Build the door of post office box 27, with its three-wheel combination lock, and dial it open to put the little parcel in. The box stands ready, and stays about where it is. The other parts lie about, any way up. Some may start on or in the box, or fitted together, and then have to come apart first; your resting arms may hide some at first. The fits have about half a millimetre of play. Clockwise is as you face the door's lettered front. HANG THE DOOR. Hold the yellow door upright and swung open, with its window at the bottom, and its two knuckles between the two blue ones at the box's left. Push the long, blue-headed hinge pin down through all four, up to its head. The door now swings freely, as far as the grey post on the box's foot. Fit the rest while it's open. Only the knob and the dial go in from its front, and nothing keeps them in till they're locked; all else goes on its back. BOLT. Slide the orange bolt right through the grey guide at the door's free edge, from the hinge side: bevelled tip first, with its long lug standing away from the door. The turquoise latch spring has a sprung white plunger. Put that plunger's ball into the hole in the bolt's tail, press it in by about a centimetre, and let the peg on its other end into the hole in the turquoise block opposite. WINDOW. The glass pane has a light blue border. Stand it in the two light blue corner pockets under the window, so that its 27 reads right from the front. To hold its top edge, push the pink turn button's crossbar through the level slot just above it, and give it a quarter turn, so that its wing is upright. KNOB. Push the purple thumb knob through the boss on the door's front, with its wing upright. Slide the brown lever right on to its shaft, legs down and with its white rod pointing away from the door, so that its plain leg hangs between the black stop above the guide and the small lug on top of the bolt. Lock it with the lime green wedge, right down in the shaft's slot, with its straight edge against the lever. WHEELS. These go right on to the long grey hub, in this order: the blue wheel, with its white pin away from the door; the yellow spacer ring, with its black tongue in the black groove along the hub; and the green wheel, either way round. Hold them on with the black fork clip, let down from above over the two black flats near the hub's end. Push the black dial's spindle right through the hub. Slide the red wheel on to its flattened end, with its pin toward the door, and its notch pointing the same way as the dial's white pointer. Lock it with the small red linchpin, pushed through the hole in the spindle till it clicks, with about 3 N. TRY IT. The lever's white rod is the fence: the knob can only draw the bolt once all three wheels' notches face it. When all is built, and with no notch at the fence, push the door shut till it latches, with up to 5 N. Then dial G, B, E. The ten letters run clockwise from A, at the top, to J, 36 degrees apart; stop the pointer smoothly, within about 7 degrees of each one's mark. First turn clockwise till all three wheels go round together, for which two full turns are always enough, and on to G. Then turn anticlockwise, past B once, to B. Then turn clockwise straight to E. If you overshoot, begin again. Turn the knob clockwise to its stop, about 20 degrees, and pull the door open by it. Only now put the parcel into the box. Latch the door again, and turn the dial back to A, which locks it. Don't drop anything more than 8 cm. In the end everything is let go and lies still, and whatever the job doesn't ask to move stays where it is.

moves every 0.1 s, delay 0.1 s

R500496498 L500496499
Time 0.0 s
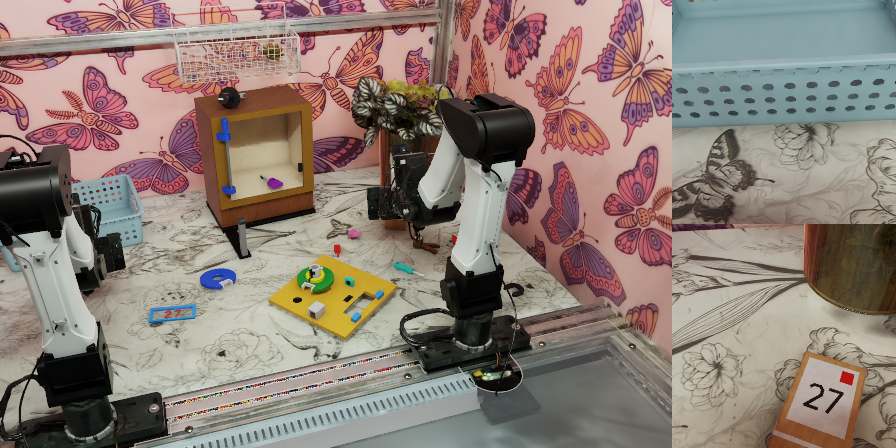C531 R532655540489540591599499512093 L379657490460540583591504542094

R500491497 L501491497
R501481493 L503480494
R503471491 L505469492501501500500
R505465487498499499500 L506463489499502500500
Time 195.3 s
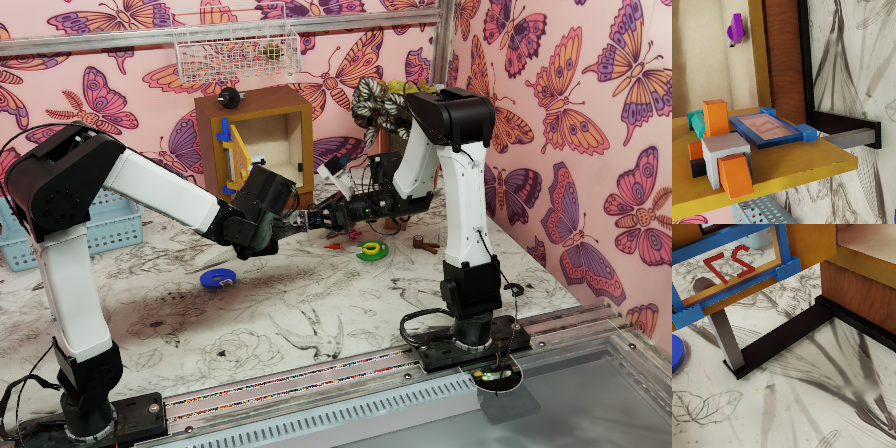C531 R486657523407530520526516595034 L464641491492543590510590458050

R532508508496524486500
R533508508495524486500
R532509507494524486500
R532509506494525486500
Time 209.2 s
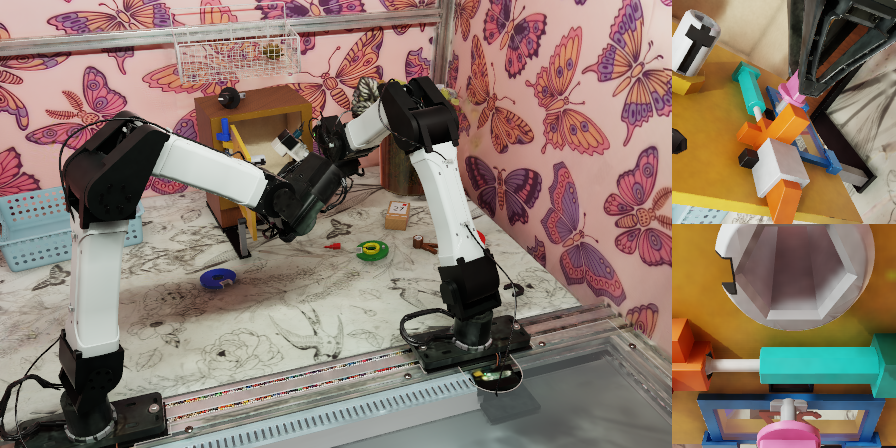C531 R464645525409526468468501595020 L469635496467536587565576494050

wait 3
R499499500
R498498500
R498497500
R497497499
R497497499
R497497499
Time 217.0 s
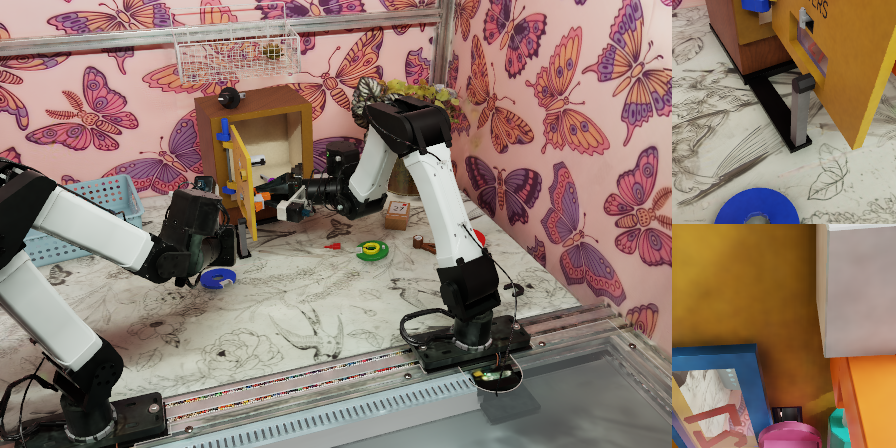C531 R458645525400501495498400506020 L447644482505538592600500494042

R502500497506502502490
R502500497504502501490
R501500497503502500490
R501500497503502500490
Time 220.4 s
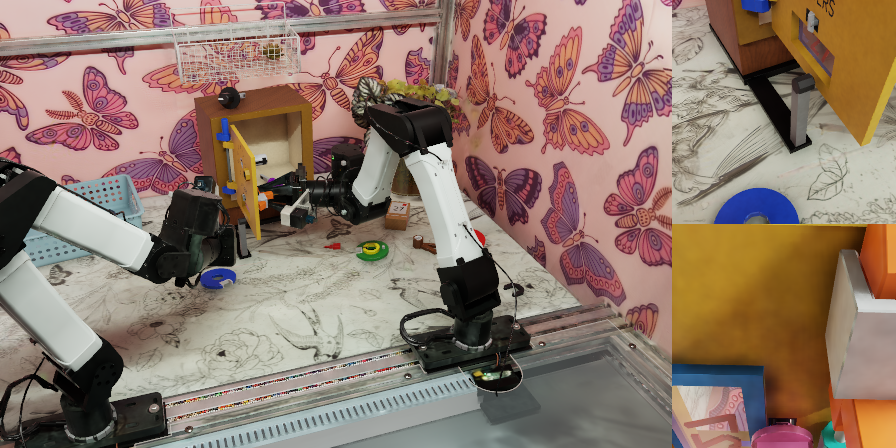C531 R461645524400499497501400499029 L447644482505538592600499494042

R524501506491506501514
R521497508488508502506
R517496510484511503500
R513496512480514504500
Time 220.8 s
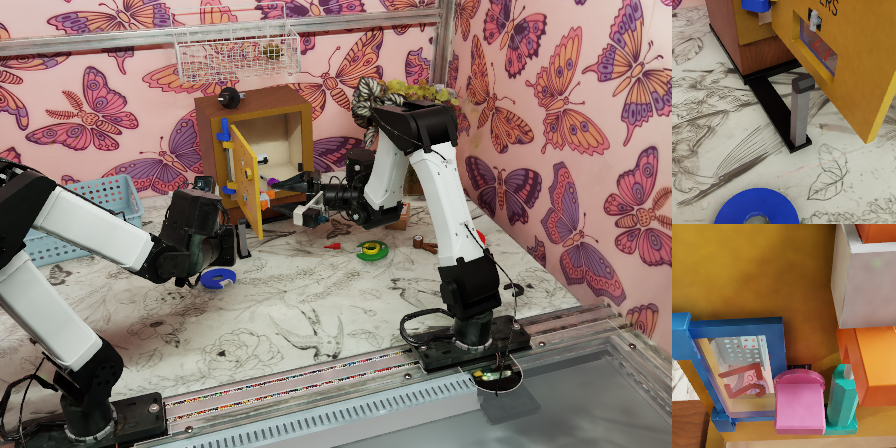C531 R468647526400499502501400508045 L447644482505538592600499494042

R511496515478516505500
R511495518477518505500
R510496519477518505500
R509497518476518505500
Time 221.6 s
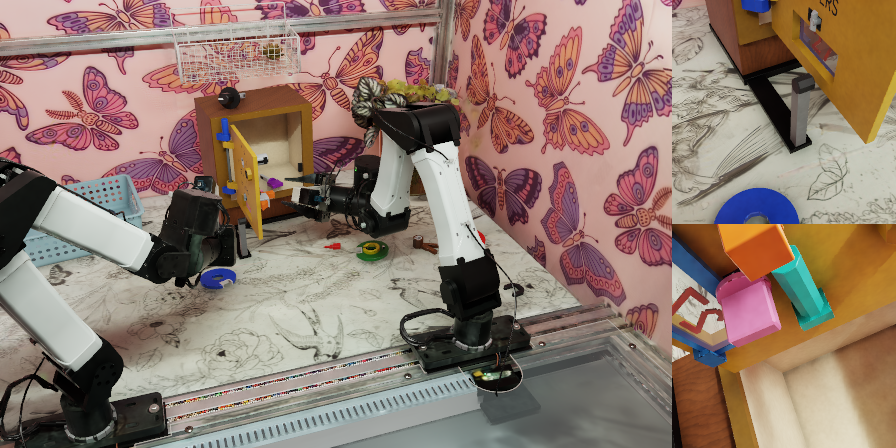C531 R473646533405497531517412545045 L447644482505538592600499494042

R506503517474518504500
R506505516473518503500
R506507515473519503500
R506508514473519503500
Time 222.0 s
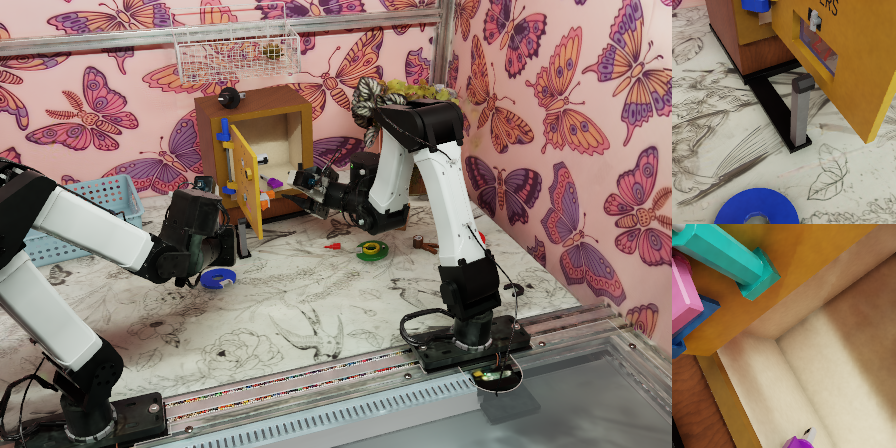C531 R474645538411500545530425559045 L447644482505538592600499494042

R506508515473519503500
R506510514473519503500
R506509515473519502500
R504506515474519503500
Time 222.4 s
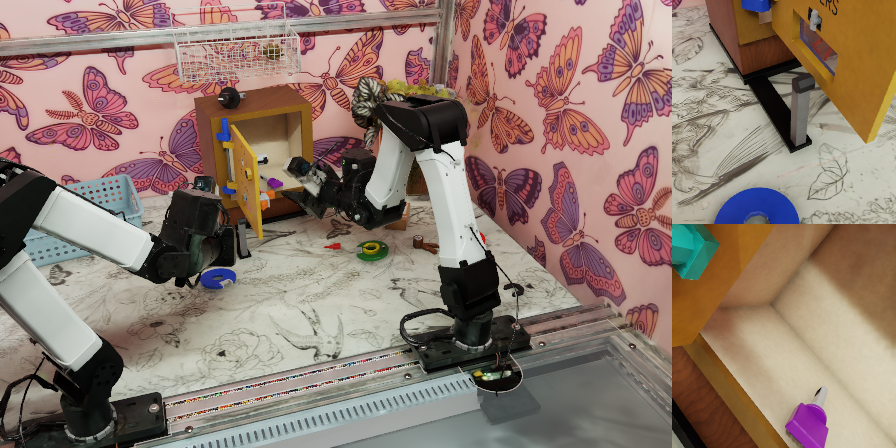C531 R474647541419510557542442570045 L447644482505538592600499494042

R503503516475519503500
R503503515475519503500
R502505513475518503500
R502505512475518503500
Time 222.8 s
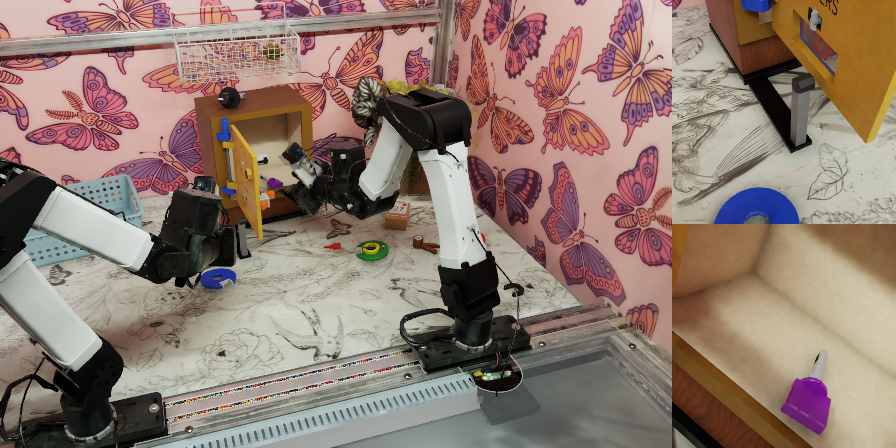C531 R473647545428521566556461573045 L447644482505538592600499494042

R502505511475518503500
R502505509475518502500
R503503506481514501500
R503502505482514501500
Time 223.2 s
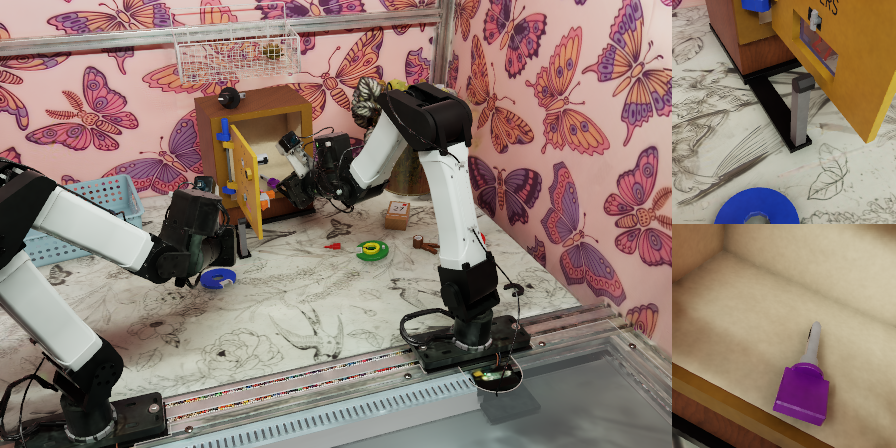C531 R472649548437533570568480571045 L447644482505538592600499494042

R503502504482514501500
R502499503486511501500
R501498503487511501500
R502501502486511500500
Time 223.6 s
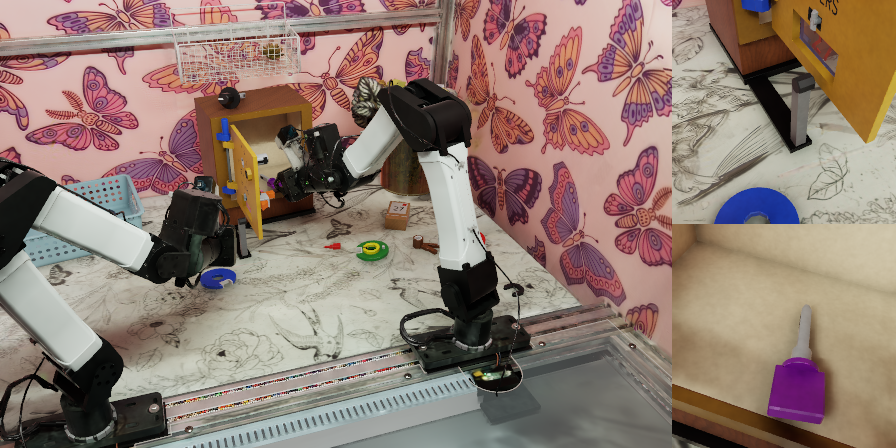C531 R471649550443543570575493565045 L447644482505538592600499494042

R501500502488510500500
R501500501490508499500
R503504499493505498500
R504505498495504497500
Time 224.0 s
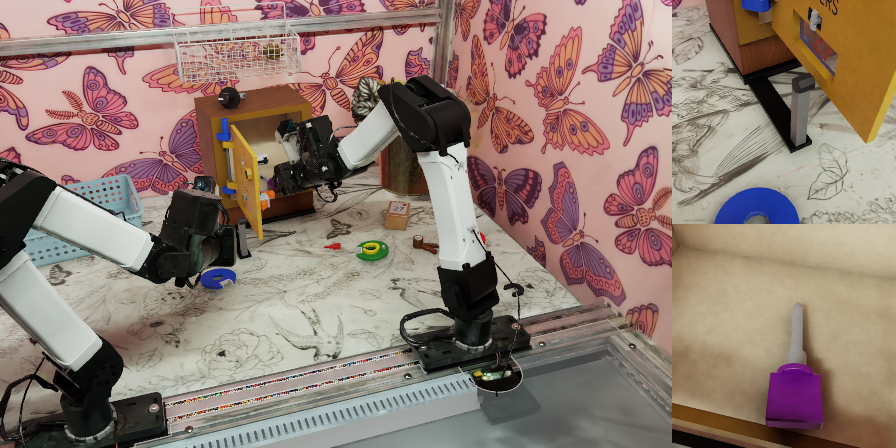C531 R471649551448549570581502559045 L447644482505538592600499494042

R503503498498502497500
R502501499499502497500
hold
hold
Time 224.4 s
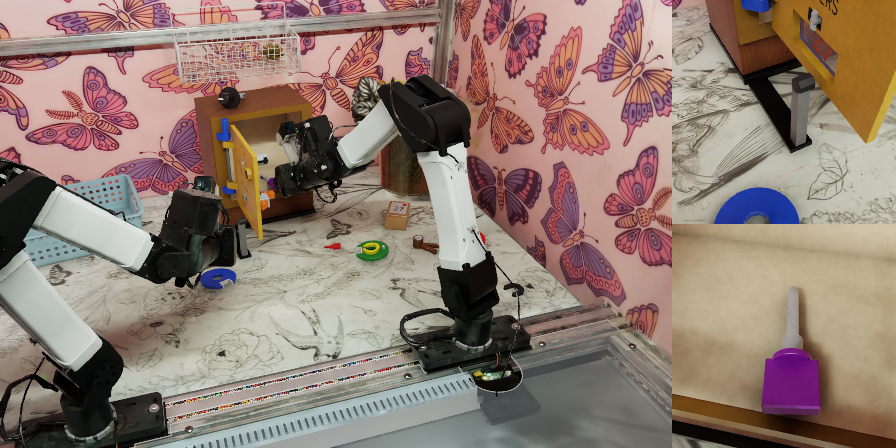C531 R471650550450552569582502558045 L447644482505538592600499494042

R501498500
R501498501
R501497500
R500497500
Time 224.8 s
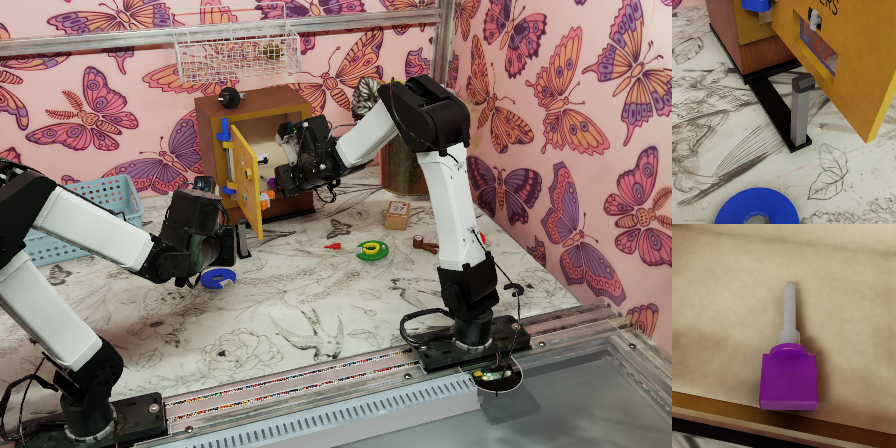C531 R471650550451552570582501557046 L447644482505538592600499494042

R500497500
R499497500
R499497500
R500497500
R500497500
R499497500
R500497500
R500497500
R500497500
R500498500
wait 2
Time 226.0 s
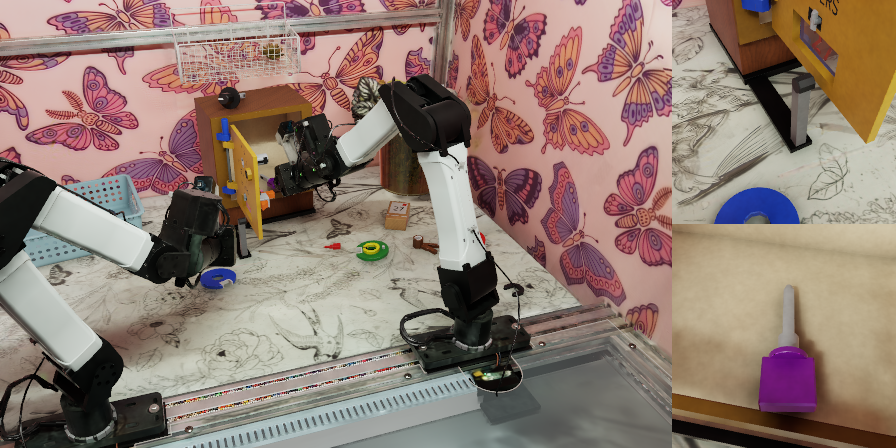C531 R471650551451552570582501557046 L447644482505538592600500494042

hold
R499502504499500500495
R498504507498501500495
R494507513497501499500
R490515516495501498500
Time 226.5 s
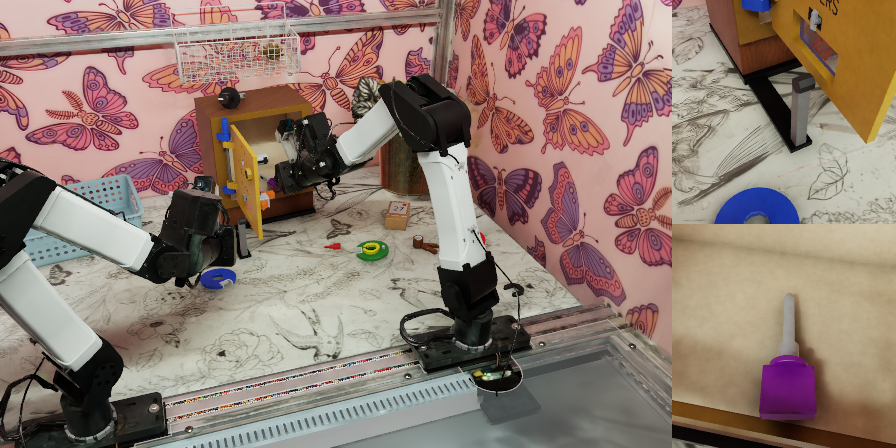C531 R471647552450550571582501557041 L447644482505538592600500494042

R492523511494500496500
R495535508491500495500
R497537506491501494500
R496534509492501495500
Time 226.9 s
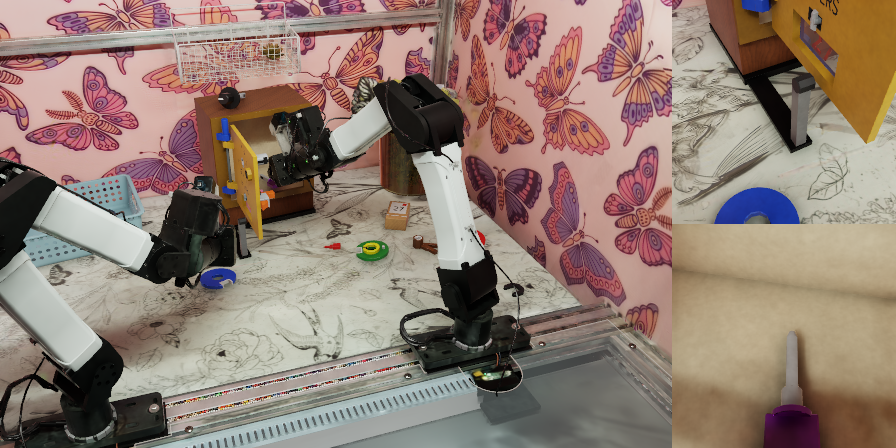C531 R467647556450551570582501557041 L447644482505538592600500494042

R497530508493501496500
R499529506493501496500
R499529506494501497500
R499528507494501497500
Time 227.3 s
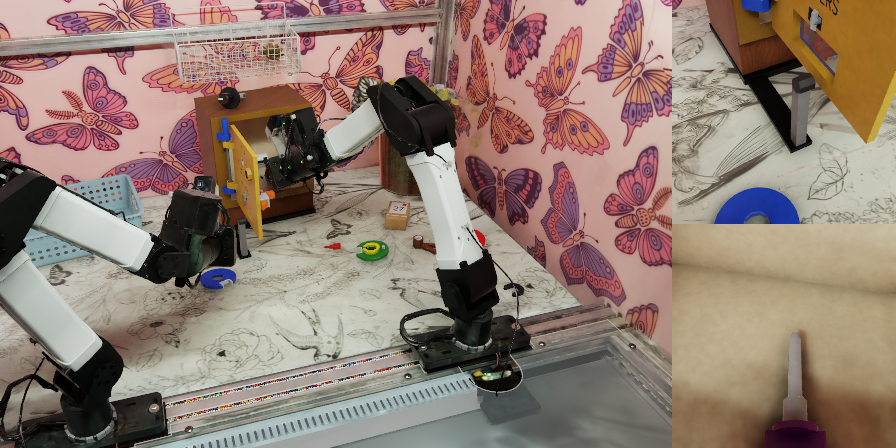C531 R465649558451553570582501557041 L447644482505538592600500494042

R500527506494501497500
R501526505494501497500
R501526504495501497500
R502526503495501497500
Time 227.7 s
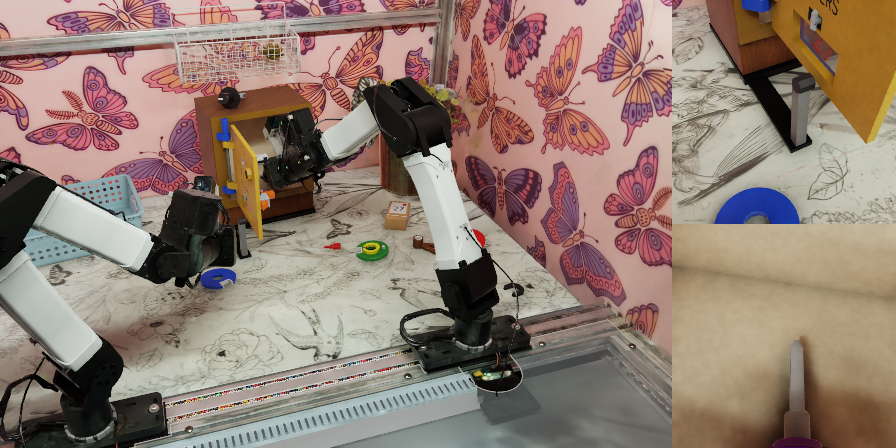C531 R464650560451553569582501557041 L447644482505538592600500494042

R503526503495501497500
R503524502495501498500
R503522502495501498500
R503522502495501498500
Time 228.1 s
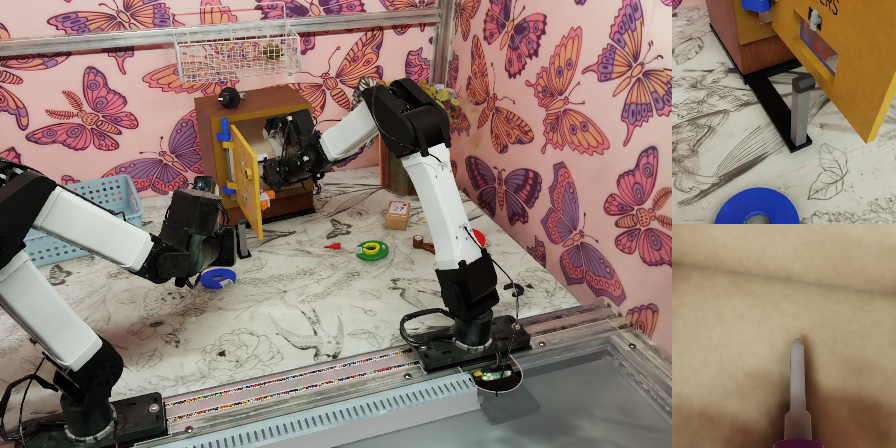C531 R464651560451554569582501557041 L447644482505538592600500494042

R503522502495501498500
R503520501495501498460
R503514500496501499460
R501506499498500499473
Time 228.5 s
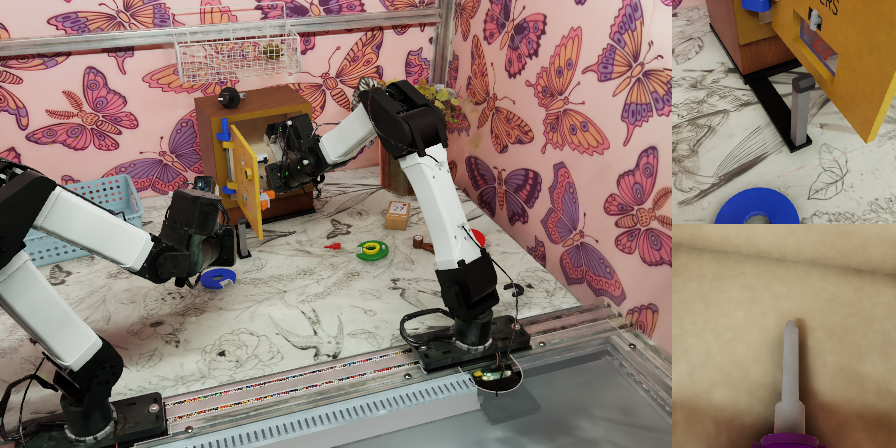C531 R464655560453556568583501556027 L447644482505538592600500494042

R501506499498500499473
R501506498499500499473
R502506498
R502506498
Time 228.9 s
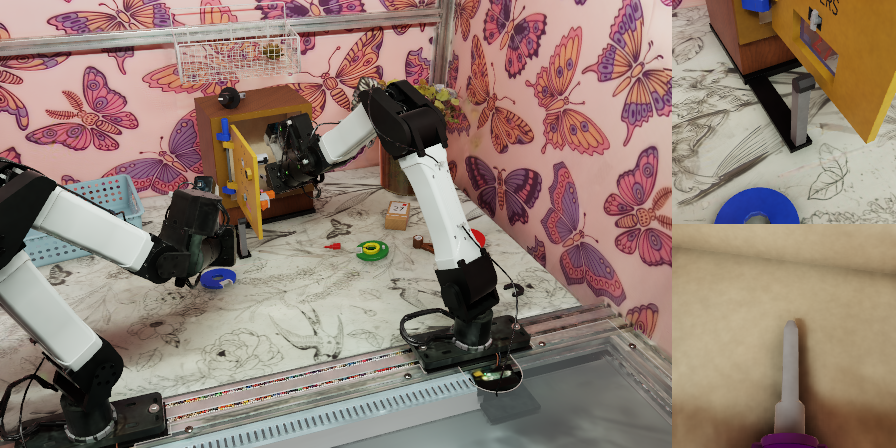C531 R464655561452556568583502556027 L447644482505538592600500494042

R502506498
R502506498
R502506498
R502506498
R502506498
R502506498
R502505498
R502505498
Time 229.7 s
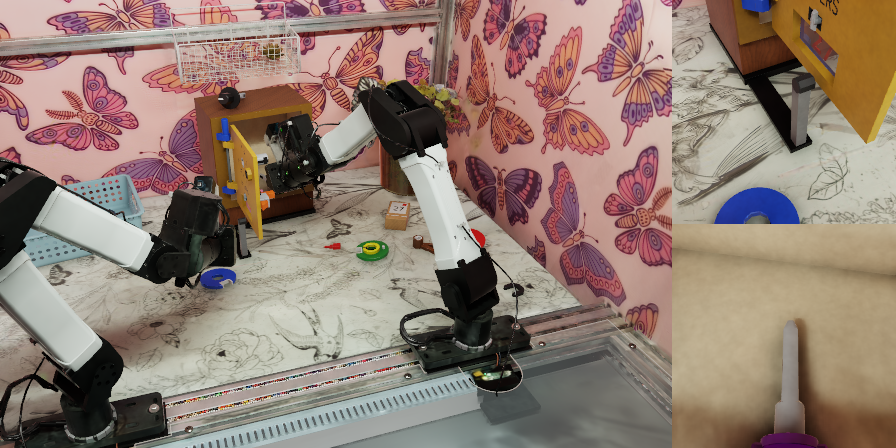C531 R464655561452555568583502556027 L447644482505538592600500494042

R502505498
R502505498
R501505498
R501503496
R501501494
R504498487
R508495479
R513492466498499498490
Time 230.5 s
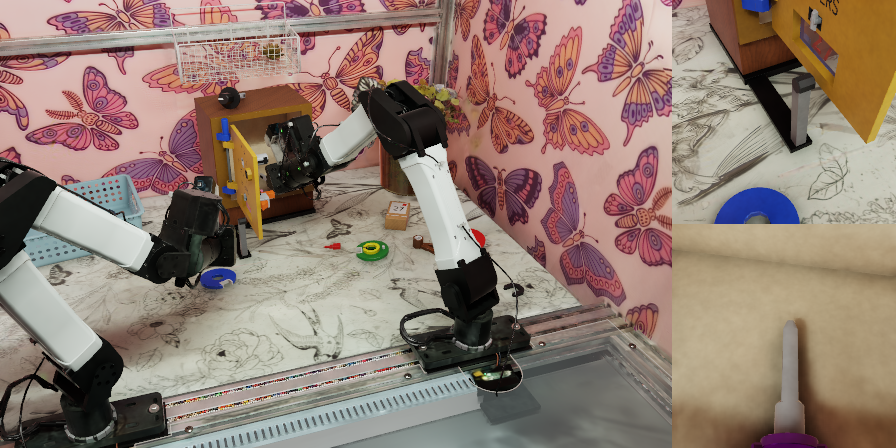C531 R465655560452554569583502556027 L447644482505538592600500494042

R518490458497500498490
R512490466
R512489466
R513488465
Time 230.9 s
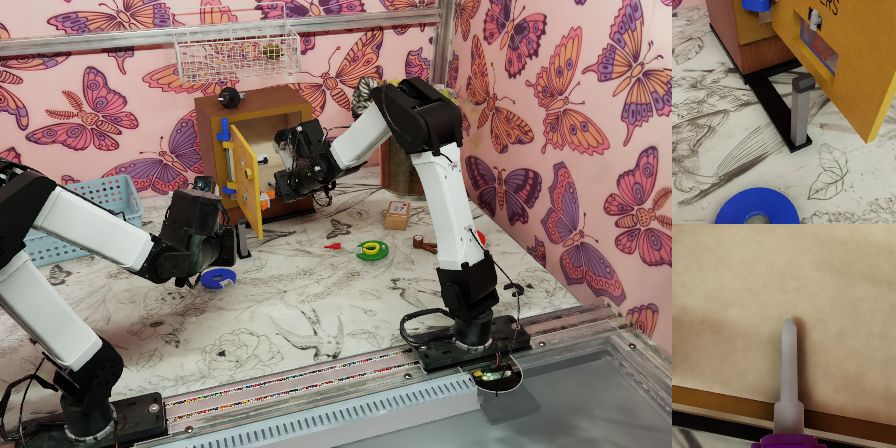C531 R470655550453557567583502556027 L447644482505538592600500494042

R513488468500501500490
R514486468501504501490
R517486470502506501490
R523487466503511502490
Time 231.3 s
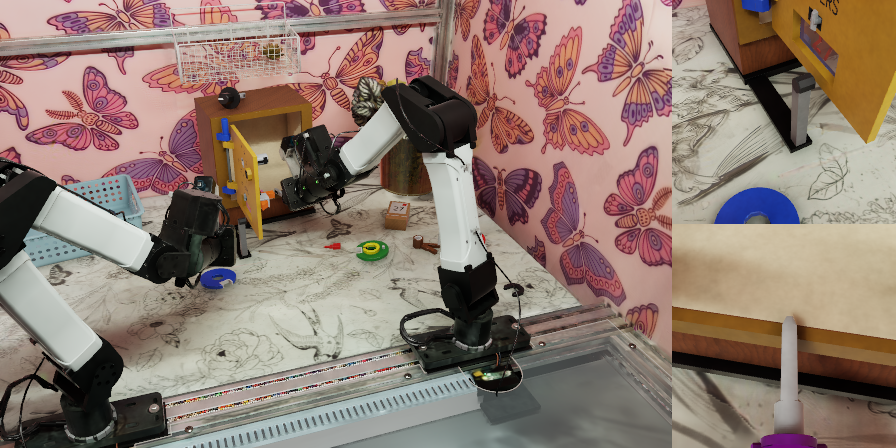C531 R477657538456560566584501555027 L447644482505538592600500494042

R524482469506515503490
R518470475511519508490
R515465479514521510490
R510464488514519511490
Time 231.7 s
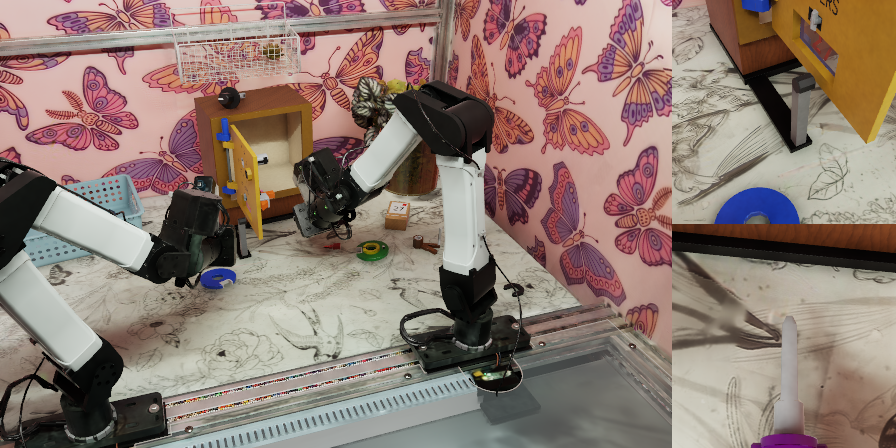C531 R485664524467566567588497547027 L447644482505538592600500494042

R508469489515520512490
R507472487515521513490
R503472488514518513490
R501475486514519514490
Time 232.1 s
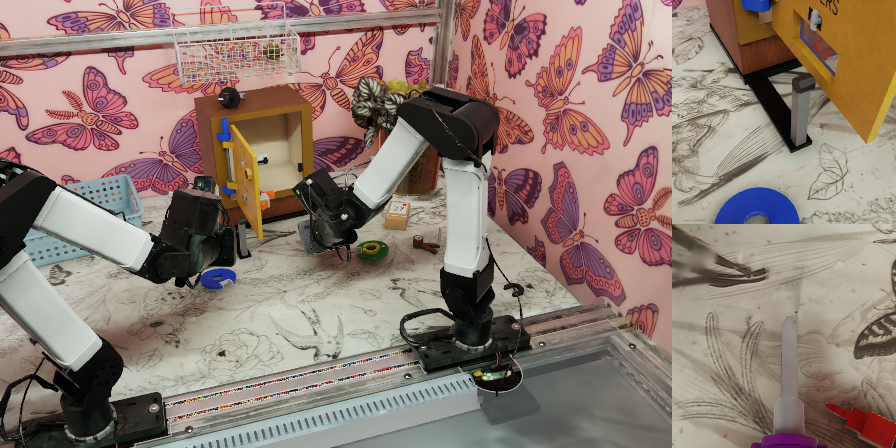C531 R490667515478564574594492534027 L447644482505538592600500494042

R499478485515521515490
R498485481515521514490
R497492481513519512490
R500490491511516510490
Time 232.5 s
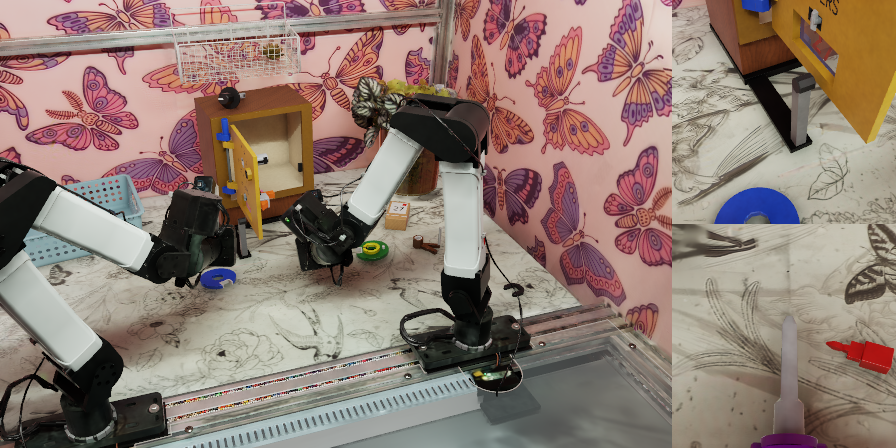C531 R491669506486558581598494521027 L447644482505538592600500494042

R499489495510515510490
R496488497510513510490
R492490496509511510490
R489488497509508510490
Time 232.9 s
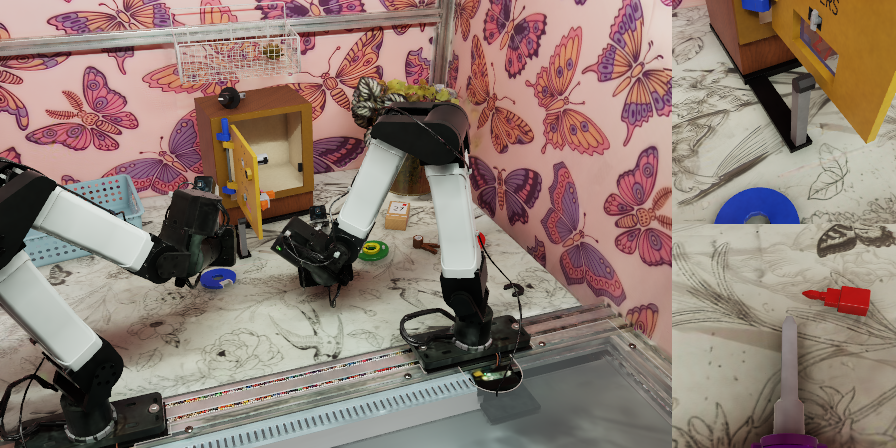C531 R493675501496554584599492509027 L447644482505538592600500494042

R488487500508506510490
R488489500507505509490
R488491500505504508490
R488494500504502507490
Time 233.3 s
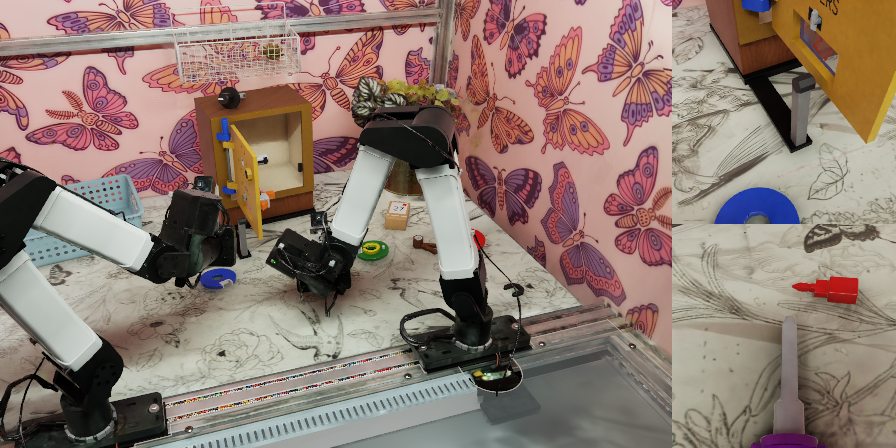C531 R493675501499550587600495504027 L447644482505538592600500494042

R487496500502501507490
R487496500502500506490
R487497500500500506490
R487498499500499506490
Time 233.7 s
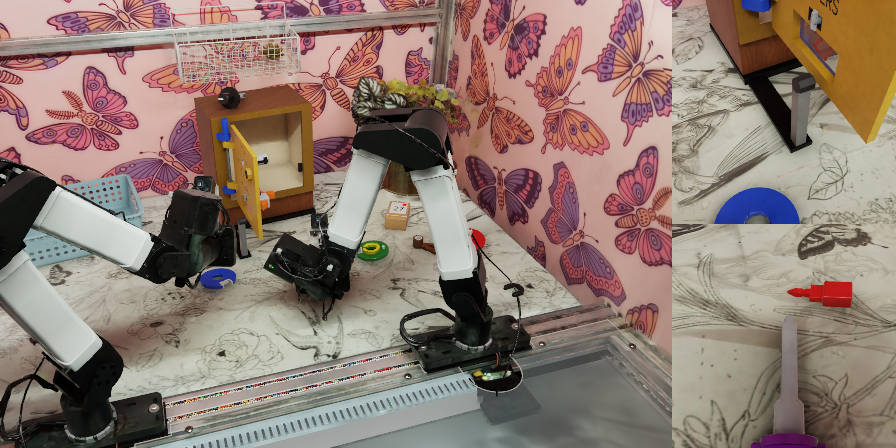C531 R493675501500547588600496502027 L447644482505538592600500494042

R487498499499499506490
R487498498499498506490
R487497499498498505490
R488498498498498505490
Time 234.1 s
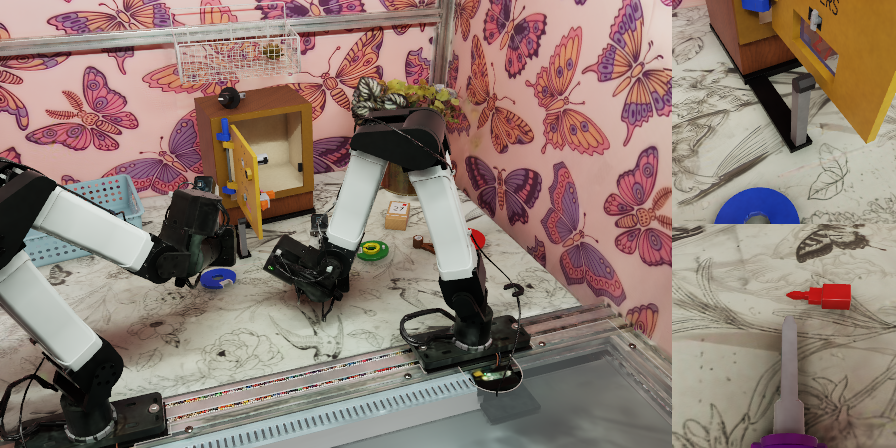C531 R493675501501546589600497501027 L447644482505538592600500494042

R488498498498498505490
R487498498498498505490
R488497499498498505490
R489497499498498504490
R491497499499499503490
R494497499499499503490
R496498499
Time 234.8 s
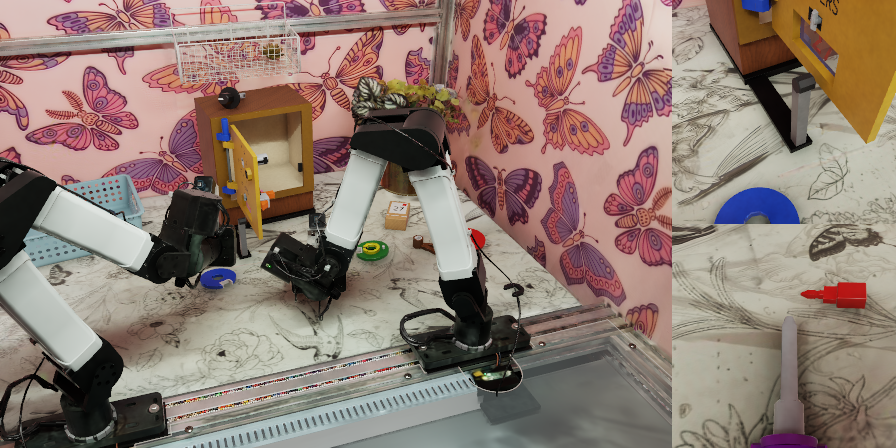C531 R491675501499547588600499502027 L447644482505538592600500494042

R500498499
R500498500
R500498500
R500498500
R500498500
R500498500
R501498500
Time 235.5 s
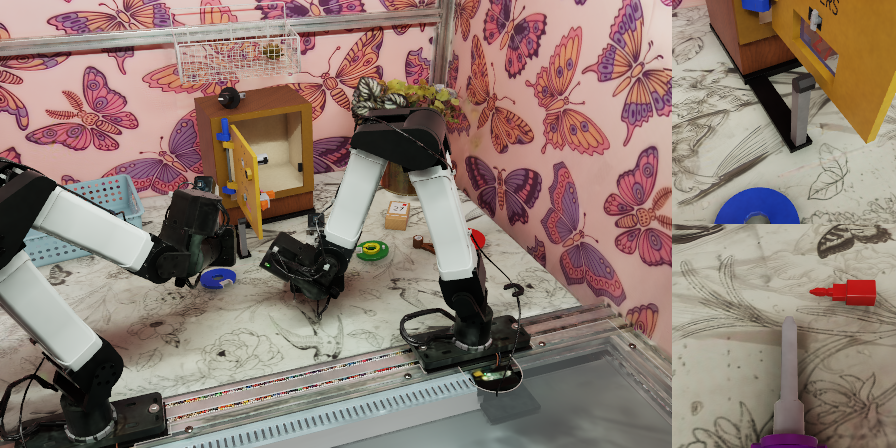C531 R490675501497548588600501503027 L447644482505538592600500494042

R502498500
R502499500
R502499501
R503499501
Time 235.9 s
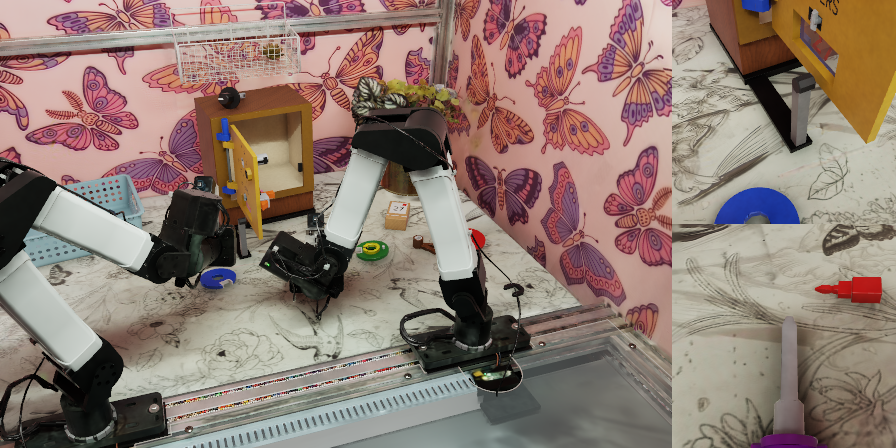C531 R490675501497548587600501503027 L447644482505538592600500494042

R502499501
R502499501
R502499501
R502499501
R502499501
R502499501
R502499501
R502499501501501499514
R502499501501501499514
R502499501501501499513
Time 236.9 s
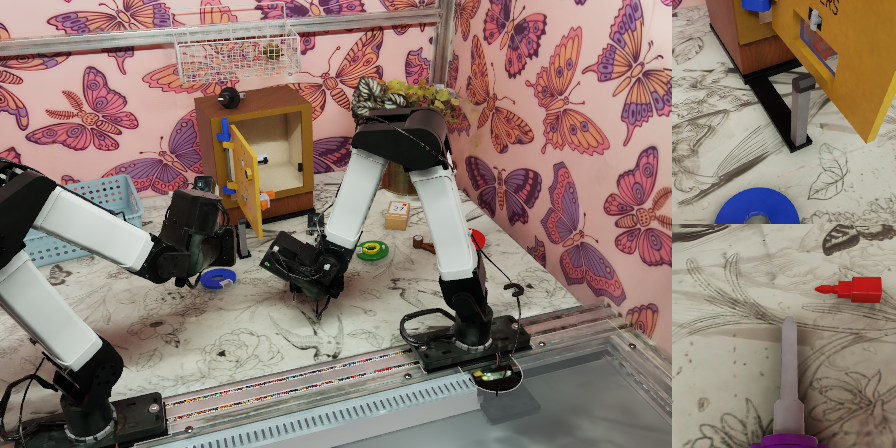C531 R490675501497548587600501503033 L447644482505538592600500494042

R501498501
R500498501
R500498501
R500498501
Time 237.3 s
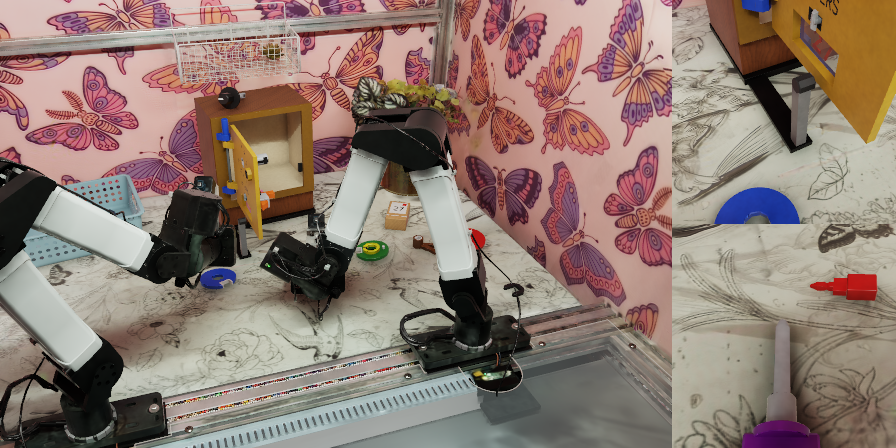C531 R491675501497549587600500503040 L447644482505538592600500494042

R499498501
R499498500
R498498498
R498496493
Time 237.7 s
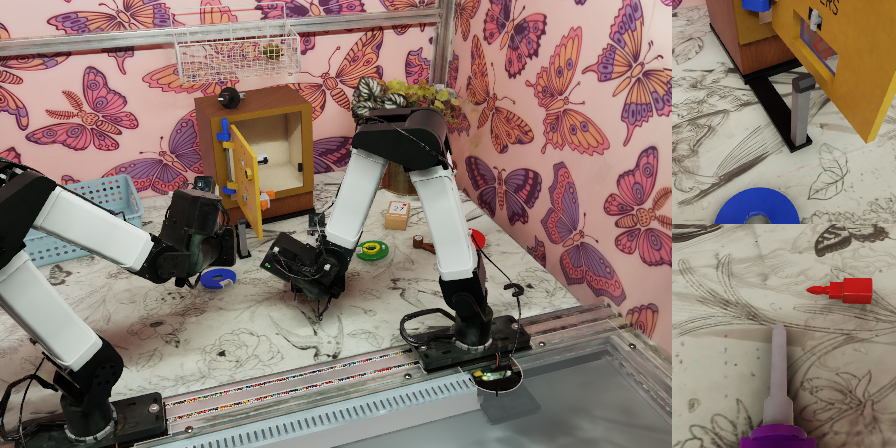C531 R491675501498548588600500502040 L447644482505538592600500494042

R497494488500499501500
R499489485499500502500
R500485484498501503500
R507484490496505504494
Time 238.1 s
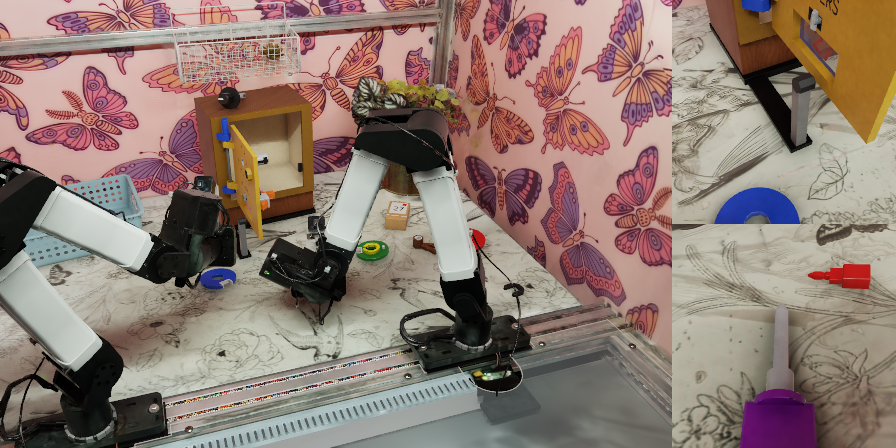C531 R491674497497548587600500504040 L447644482505538592600500494042

R513486495495507503494
R521491504492510503500
R524494509489511503500
R527497515486513505500
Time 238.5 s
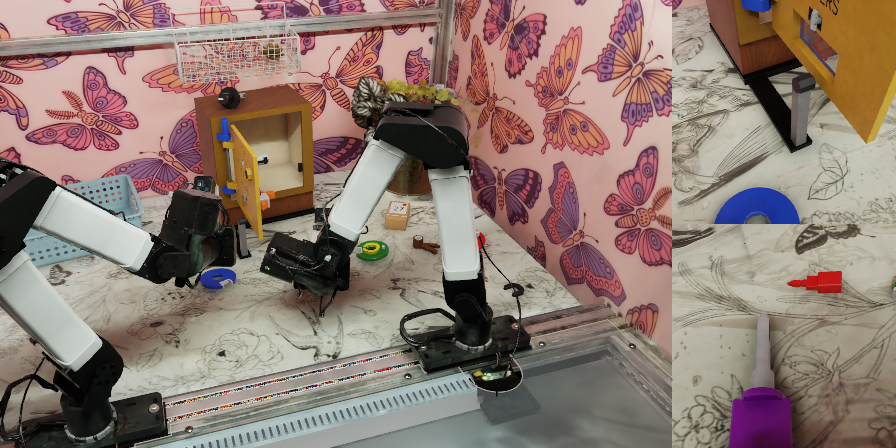C531 R494669496500551586600504497035 L447644482505538592600500494042

R528498516484514506500
R529499517482514506500 L506503501
R529500517481514507500 L512506502
R529500517480514507500 L523513504500498500500
